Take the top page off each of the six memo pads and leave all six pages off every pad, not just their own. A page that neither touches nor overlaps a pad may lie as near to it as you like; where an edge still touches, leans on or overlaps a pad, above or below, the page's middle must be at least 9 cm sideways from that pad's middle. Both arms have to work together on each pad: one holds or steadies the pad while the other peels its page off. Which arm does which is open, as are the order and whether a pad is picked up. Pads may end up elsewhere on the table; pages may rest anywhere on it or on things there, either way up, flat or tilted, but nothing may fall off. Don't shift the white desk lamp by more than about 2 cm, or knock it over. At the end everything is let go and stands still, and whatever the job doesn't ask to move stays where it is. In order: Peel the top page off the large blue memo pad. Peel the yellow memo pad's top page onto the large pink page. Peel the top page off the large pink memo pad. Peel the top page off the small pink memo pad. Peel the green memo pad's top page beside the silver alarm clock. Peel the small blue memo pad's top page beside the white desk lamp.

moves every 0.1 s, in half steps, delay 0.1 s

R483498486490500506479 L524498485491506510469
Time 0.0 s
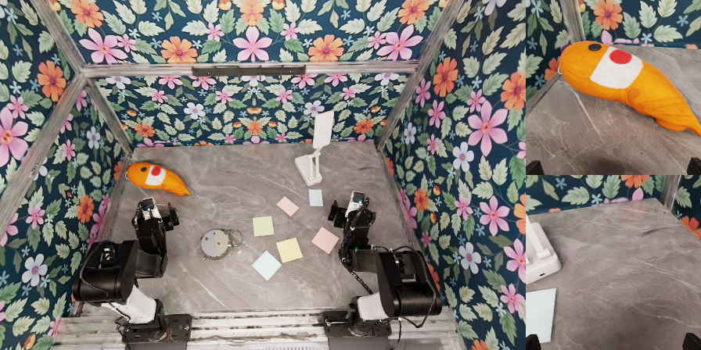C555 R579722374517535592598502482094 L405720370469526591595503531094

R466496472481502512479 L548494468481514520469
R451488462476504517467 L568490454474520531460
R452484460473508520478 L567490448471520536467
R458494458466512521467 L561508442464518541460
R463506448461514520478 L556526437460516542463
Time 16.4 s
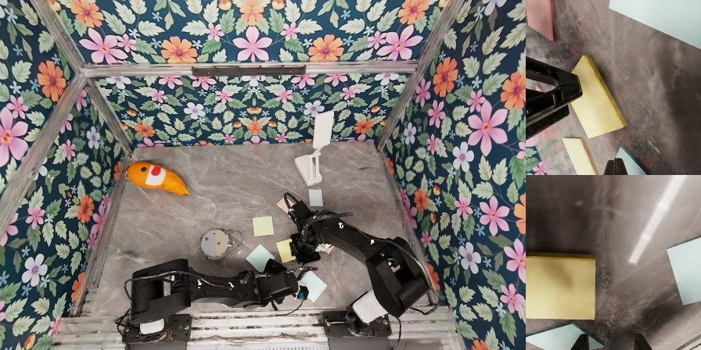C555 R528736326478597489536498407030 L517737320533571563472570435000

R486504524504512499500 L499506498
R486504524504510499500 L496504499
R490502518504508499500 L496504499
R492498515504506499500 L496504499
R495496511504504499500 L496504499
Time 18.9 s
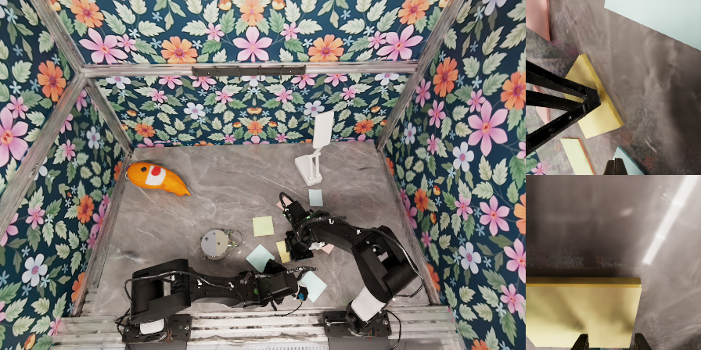C555 R525743332476597494529501404030 L517738319532572562471570434000

R510510490499500498470
R507506496499500498470
R505504497500500500488
R504502499500500498494
R504502499500500498493
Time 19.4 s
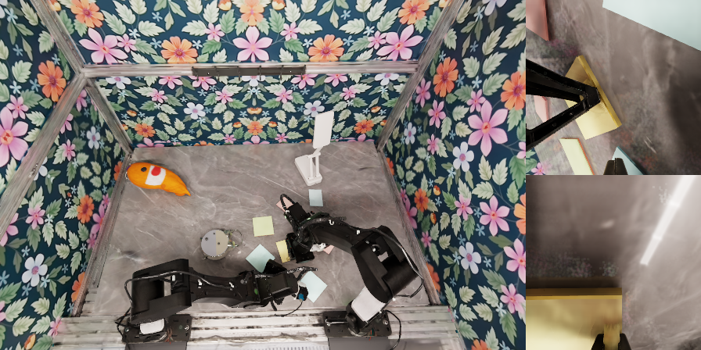C555 R526744330477597492529499404008 L517738319532572562471570434000

R504502499500500498493
R504476501
R503450505
R499428514
R491408529
R484418535
R487440528
R492460517
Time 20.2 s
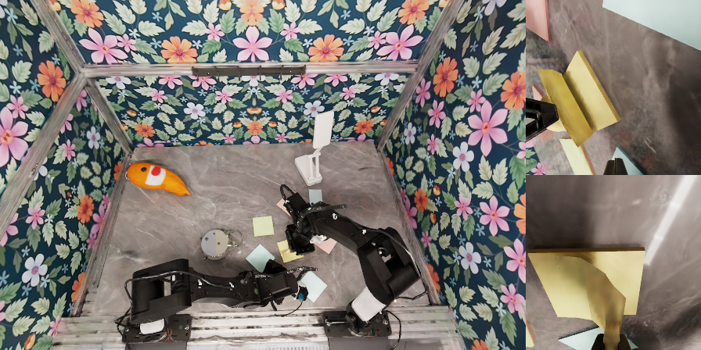C555 R525735335478597493529500404008 L517738319532572562471570434000

R491468514
R488472518
R487476520
R487478520
R488478518
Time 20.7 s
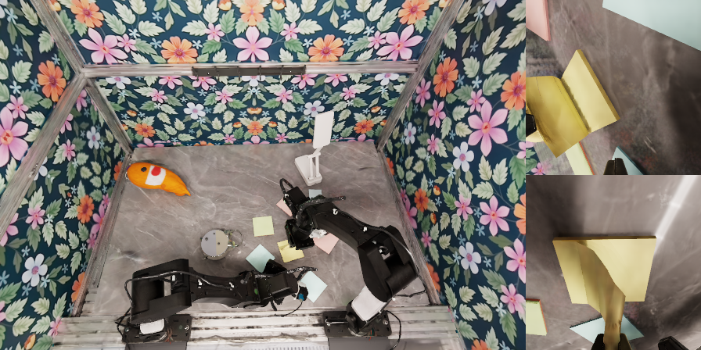C555 R525732337479597493529499404008 L517738319532572562471570434000

R489480514
R490482508
R490484506
R490484506
R490486506
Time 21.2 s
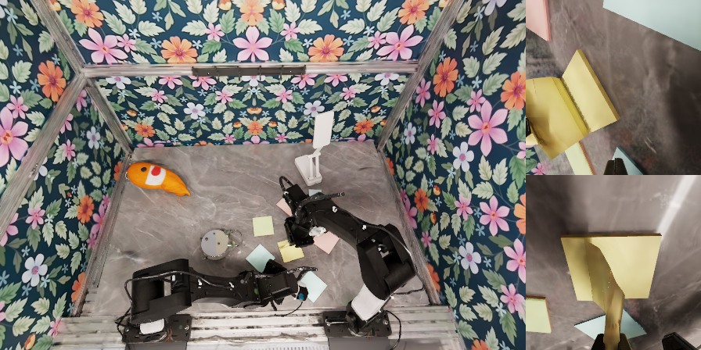C555 R525731339479597493529499404008 L517738319532572562471570434000

R493492503
R496496499
R497498497
hold
hold
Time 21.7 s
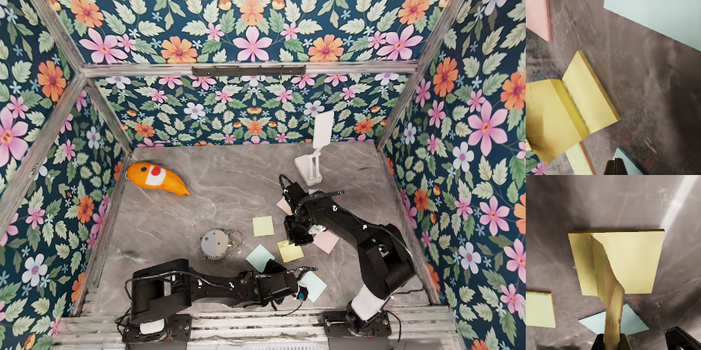C555 R524730339479597493529500404008 L517738319532572562471570434000

hold
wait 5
R499510506 L508504520
R498518510 L517508541
R493518523 L526512555
R489512537 L528512564
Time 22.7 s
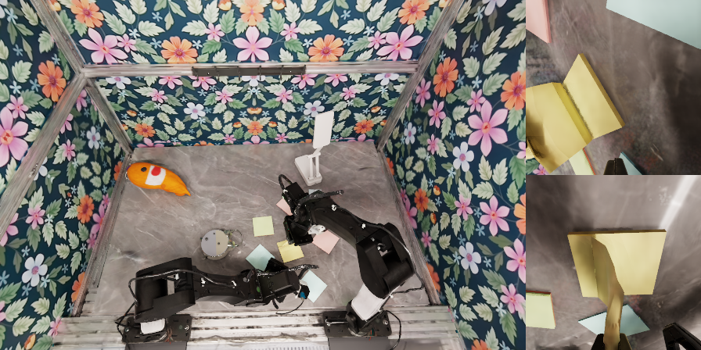C555 R524731339478597492529499404008 L518739322531572562470570435000

R490504533 L533510561
R495500523 L536510558
R501500506 L534512549499504496500
R503502503 L530516540499504496500
R503502503 L519524517499506498500
